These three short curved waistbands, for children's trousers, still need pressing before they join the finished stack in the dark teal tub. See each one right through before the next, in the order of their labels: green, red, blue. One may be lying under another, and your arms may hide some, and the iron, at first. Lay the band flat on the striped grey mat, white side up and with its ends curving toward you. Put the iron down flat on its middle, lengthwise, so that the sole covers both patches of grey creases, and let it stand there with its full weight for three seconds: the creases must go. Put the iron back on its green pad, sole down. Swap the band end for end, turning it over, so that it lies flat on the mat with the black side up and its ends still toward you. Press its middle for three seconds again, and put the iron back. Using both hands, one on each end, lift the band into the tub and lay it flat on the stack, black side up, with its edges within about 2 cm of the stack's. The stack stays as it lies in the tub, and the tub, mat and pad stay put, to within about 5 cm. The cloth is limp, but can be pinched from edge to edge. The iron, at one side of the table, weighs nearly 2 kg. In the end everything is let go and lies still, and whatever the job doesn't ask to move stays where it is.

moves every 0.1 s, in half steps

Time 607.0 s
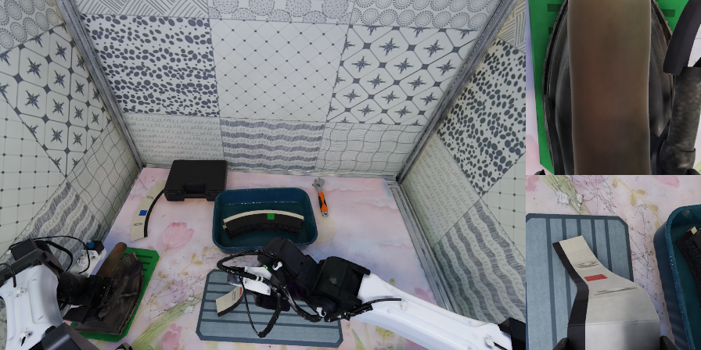C546 R505658309452581533514470594055 L399682310504597524600498493078

R546544502489508507490
R543540503489508507490
R546542502487510508490
R542546501486510510490
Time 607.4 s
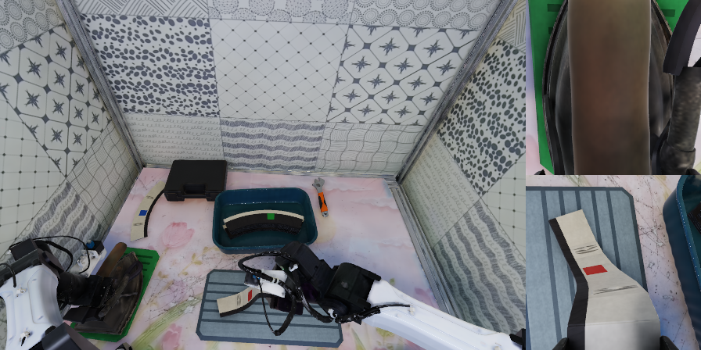C546 R514666309453583531519476595055 L399682310504597524600498493078

R540546500487510508490
R540550498487510508490
R538552499487510508490
R536550499487510508490
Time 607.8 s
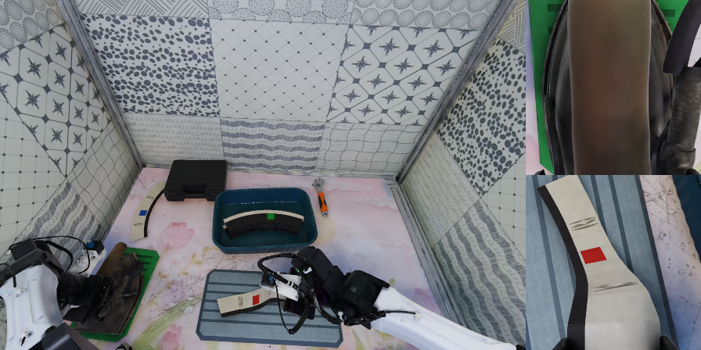C546 R523676309454584528526483595055 L399682310504597524600498493078

R536554499487512508490
R536556499487512508490
R534552498487510508490
R534554500487510508490
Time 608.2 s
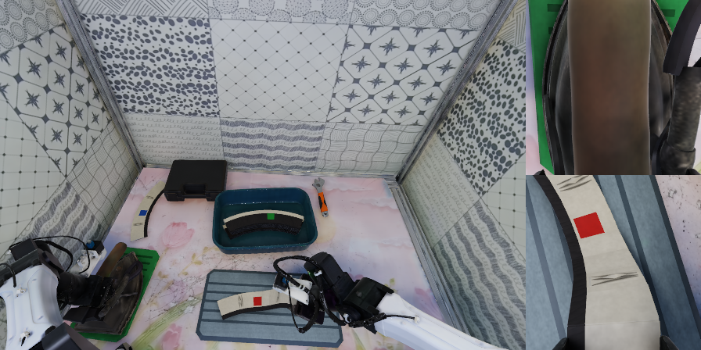C546 R530686309455586525533490594055 L399682310504597524600498493078

R530552499487510508490
R530552499489508507490
R517532499494504506490
R511526499494502506490
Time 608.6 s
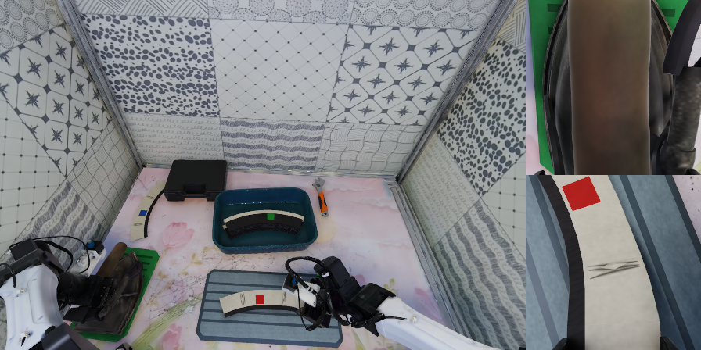C546 R536694309455586523539496592055 L399682310504597524600498493078

R508524500494500505490
R513530498492502504490
R514532496493502502490
R512528495493500502490
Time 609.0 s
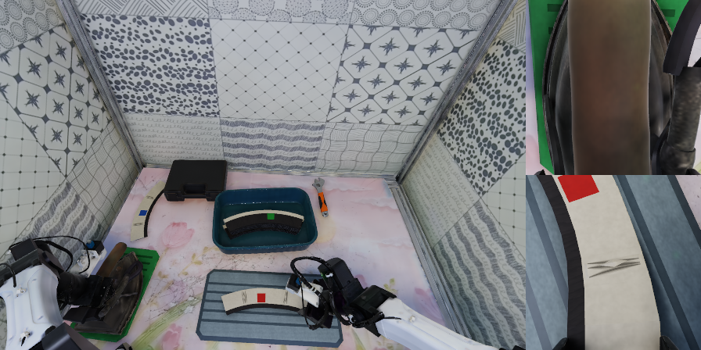C546 R538697309454586523541498591055 L399682310504597524600498493078

R508524494493500502490
R508522496494500500490
R508524494492500500490
R511524493492500500490
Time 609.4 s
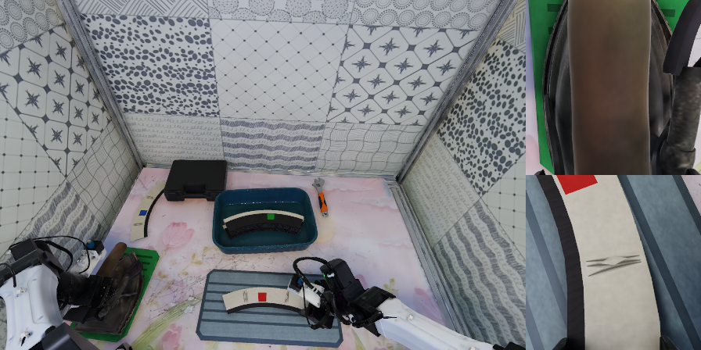C546 R539700310454586522542499591055 L399682310504597524600498493078

R509522492492500500490
R505516491494498500490
R502512492494498500490
R502510492494498500490
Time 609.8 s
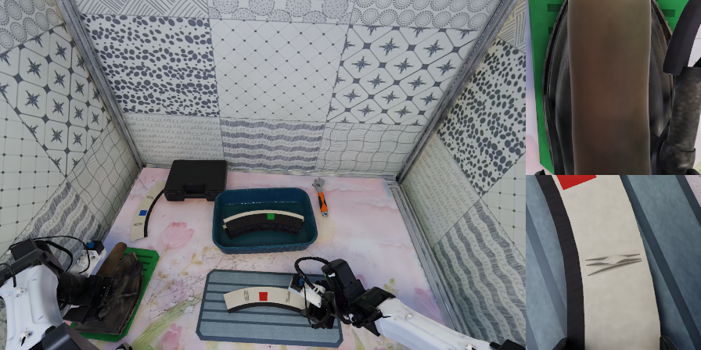C546 R540701310454586522543500590055 L399682310504597524600498493078

R503510490494498500490
R501510490494498498490
R501510490
R500508492
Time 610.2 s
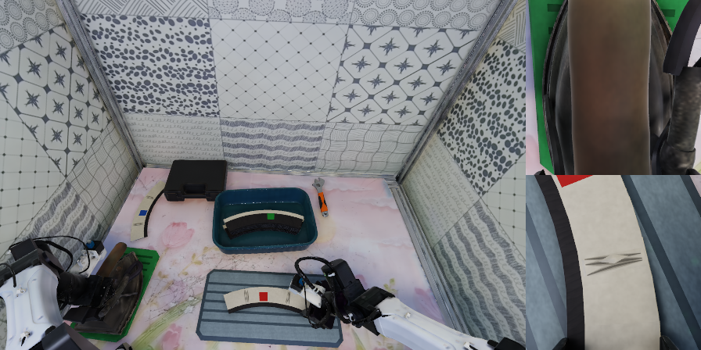C546 R540701309454586521543501590055 L399682310504597524600498493078

R502506494
R502504494
R499502496
R499500496
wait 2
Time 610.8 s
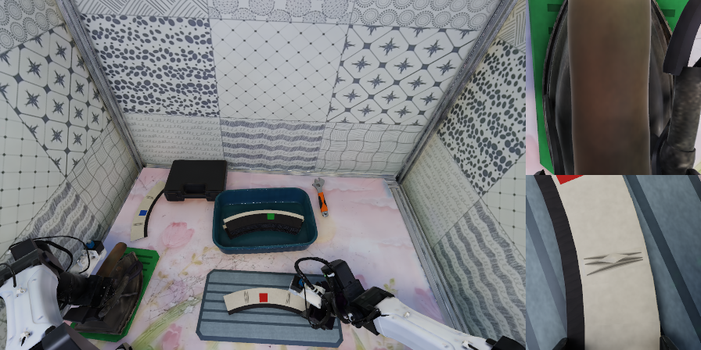C546 R540702309454586520542502591055 L399682310504597524600498493078

hold
hold
hold
hold
